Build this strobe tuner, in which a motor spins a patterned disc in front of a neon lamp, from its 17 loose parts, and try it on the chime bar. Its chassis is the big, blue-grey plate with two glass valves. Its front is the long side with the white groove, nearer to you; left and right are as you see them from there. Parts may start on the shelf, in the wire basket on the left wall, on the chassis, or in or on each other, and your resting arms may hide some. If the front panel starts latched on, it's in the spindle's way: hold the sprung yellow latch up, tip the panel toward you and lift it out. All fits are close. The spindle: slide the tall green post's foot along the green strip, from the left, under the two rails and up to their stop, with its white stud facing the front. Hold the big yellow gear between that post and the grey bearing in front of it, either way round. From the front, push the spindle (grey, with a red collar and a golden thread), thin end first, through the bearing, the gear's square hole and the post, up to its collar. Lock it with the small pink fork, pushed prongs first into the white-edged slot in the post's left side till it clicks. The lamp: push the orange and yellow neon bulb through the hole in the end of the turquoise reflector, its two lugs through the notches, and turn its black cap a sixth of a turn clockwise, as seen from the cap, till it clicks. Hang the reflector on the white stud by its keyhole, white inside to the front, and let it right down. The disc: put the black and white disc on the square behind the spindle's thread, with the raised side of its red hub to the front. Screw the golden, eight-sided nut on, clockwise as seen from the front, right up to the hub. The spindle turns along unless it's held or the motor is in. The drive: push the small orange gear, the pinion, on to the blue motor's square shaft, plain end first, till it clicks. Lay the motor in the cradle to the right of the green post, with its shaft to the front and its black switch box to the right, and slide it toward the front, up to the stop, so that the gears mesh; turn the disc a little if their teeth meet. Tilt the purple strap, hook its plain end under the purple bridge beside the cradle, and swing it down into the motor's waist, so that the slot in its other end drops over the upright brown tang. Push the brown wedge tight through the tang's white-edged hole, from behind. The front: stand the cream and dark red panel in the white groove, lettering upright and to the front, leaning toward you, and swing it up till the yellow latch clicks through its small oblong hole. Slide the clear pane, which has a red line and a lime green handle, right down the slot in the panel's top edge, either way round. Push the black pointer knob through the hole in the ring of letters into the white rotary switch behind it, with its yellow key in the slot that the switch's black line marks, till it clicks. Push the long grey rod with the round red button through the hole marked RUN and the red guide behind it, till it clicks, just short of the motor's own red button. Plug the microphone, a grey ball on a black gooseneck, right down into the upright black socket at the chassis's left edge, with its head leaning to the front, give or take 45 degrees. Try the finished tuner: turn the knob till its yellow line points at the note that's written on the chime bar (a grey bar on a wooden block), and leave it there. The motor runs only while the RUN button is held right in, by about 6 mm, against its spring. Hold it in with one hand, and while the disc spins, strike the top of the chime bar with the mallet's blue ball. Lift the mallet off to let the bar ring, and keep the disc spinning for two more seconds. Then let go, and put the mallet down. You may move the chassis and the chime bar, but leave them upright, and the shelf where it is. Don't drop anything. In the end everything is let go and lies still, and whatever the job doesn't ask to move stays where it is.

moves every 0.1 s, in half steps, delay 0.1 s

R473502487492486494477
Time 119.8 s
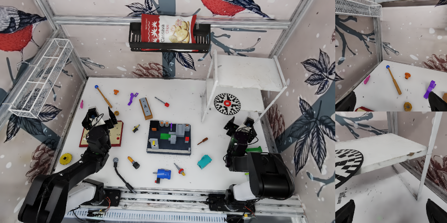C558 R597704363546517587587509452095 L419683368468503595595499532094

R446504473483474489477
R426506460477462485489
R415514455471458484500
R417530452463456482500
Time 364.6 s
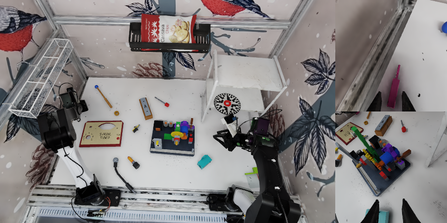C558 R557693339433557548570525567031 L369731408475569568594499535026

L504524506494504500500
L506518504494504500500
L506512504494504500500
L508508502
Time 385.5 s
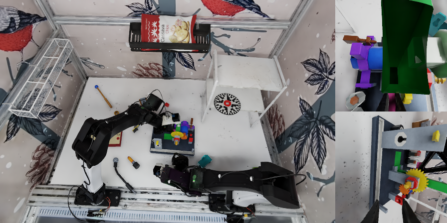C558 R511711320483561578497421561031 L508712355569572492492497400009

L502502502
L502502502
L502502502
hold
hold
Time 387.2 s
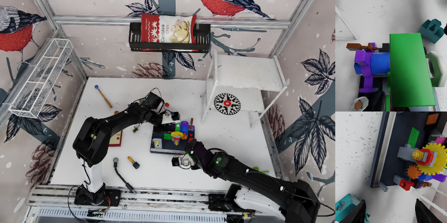C558 R532711327482584551479446582066 L508710356573568490488498401016

R557514475447450487500 L464482492496496508500
R550520471447452487500 L445474483494486504500
R548524467449452489500 L423464476494474502500
R536522464458458492500 L412462475492470502500
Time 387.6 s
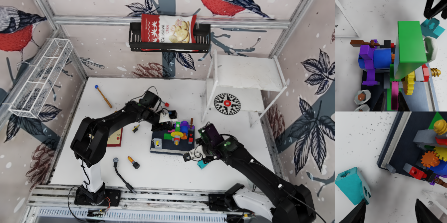C558 R543711329483594529464467587066 L503707355574567492491498400016

R538522466458460494500 L409464477490464499500
R542522468456462494500 L411472477488458497500
R538520470460468494500 L420490474486462501500
R538528468460468494500 L418488474486458499500
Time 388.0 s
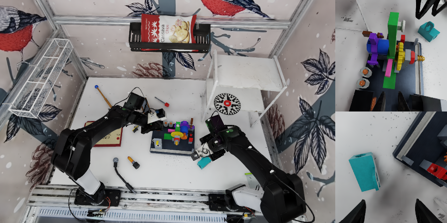C558 R550714329485598512451483586066 L491701352577564503507496400016

R542536462456468494500 L417486479488454497500
R534530464462476498500 L429498480486462499500
R518518465472482500500 L429496480486460497500
R504502464482486503500 L427498478486456497500
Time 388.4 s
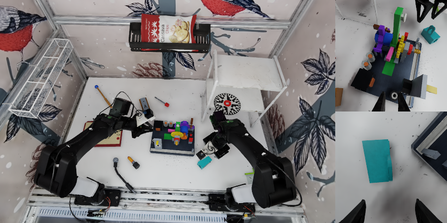C558 R556719329489599498442495581066 L482696350578560515523494403016

R500500468484492505500 L412504471484450495500
R500500470484496505500 L416500475486450495500
R498500470484496505500 L429502482486456497500
R501500474486498503500 L441510485484462499500
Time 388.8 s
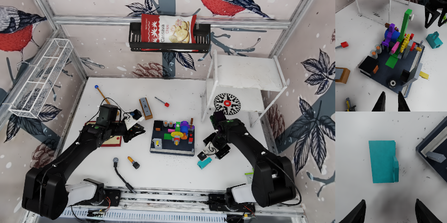C558 R555719328489599496440496580066 L472693346578556527539490408016

R501502480488500503500 L447518487484468501500
R501502486492500500500 L453522487484470503500
R500502492 L457524486484474505500
L461526486484476505500
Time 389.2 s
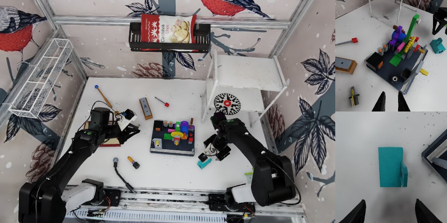C558 R555719325488599491439500579066 L467691345577553535549487414016

L459528486484476507500
L459532484484478507500
L459532484484478507500
L465534486484480507500
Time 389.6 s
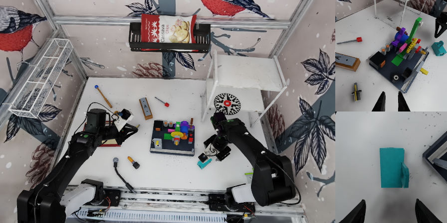C558 R555719324488599490439500579066 L464689345576552539553486416016

L471536486482482507500
L475536487484484507500
L475536487484486507500
L477536489484486509500
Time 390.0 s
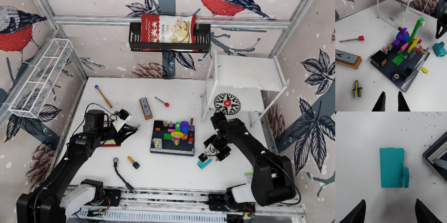C558 R555719324488599490439500579066 L463690344575552540555485418016

L477534489486486509500
L481530491488488509500
L486520495492492506500
L492510500496494504500
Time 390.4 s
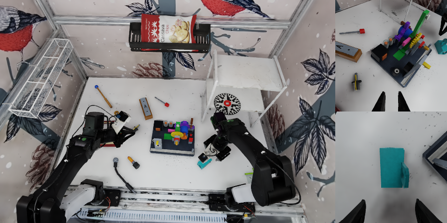C558 R555719324488599490439500579066 L461693343572556540558482421016

L496504502
hold
hold
hold
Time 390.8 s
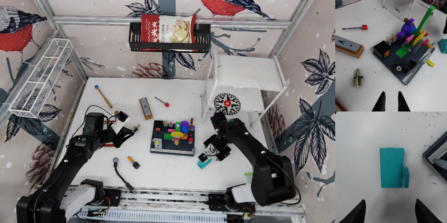C558 R555719324488599490439500579066 L460694343570558541561482423016

hold
R496524500
R492548498498500502500
R492556494
R492552492
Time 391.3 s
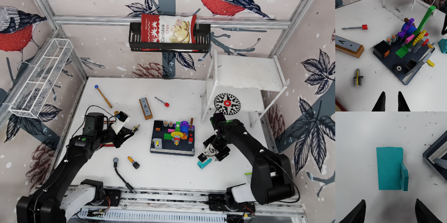C558 R555724324488599489440502580066 L460694343570558541561482423016

R490538497
R488534497
R490532493
R490530493
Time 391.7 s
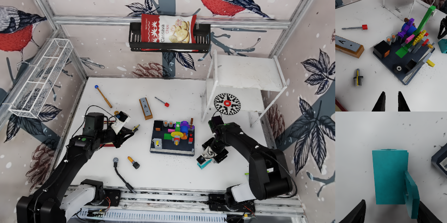C558 R555729324488599490439501580066 L460694343570558541561482423016

R492522492
R492514492
R493510490498498502481
R493508488498498502481
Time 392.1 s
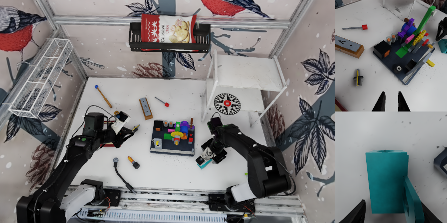C558 R554730325488599491440500580057 L460694343570558541561482423016

R495508486496498502490
R495508486
R495504488
R496502492
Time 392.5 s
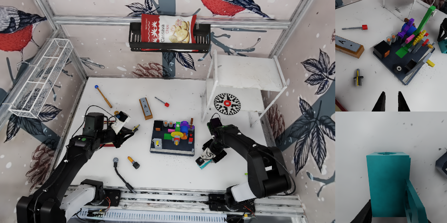C558 R554731324487599490439500579047 L460694343570558542561482423016

R498502496
hold
R500500500500500500460
R500500500500500500460
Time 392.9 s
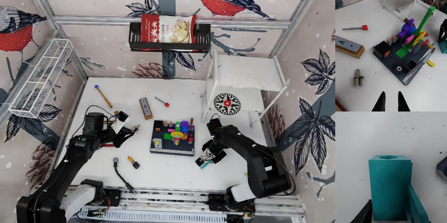C558 R554731324487599489439500579036 L460694343570558542561482422016

R500500500500500500465
R500500500500500500465
R500500500500500500465
R500478500
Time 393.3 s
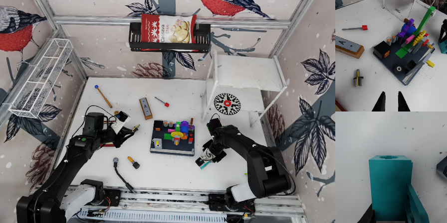C558 R554731323487599489439500579036 L460694343570558542560482422016

R502456500
R500456500
R500462504
R500476500
R502484498
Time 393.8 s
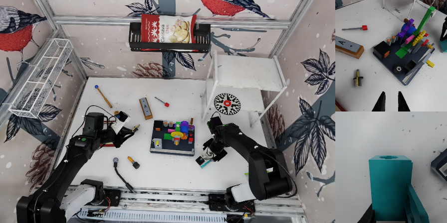C558 R554728323487598488439501579036 L460694343570558541560482422016

R500484502
R500484504
R500486506
R498490506
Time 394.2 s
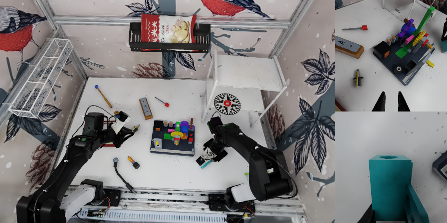C558 R554727323487598488439501579036 L460694343570558541560482422016

R500494502
hold
hold
hold
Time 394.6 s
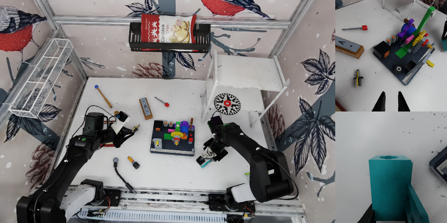C558 R554726323487598489439501579036 L460694343570558541560482422016

hold
L501508490501512510532
L505514480503522522532
L506518472506530532517
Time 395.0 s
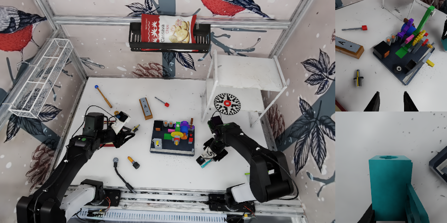C558 R554726323487599489439501579036 L460695342570559539558484420047

L506518472506532540500
L501518474508532544500
L495522474507532546500
L492524472507530548500
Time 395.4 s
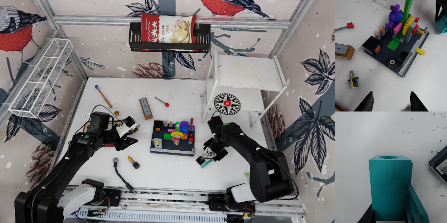C558 R554726323487599489439501579036 L463696338568567530546494411047

L490524470507530548500
L490522468507530548500
L486522471507530550500
L486522473507530550500
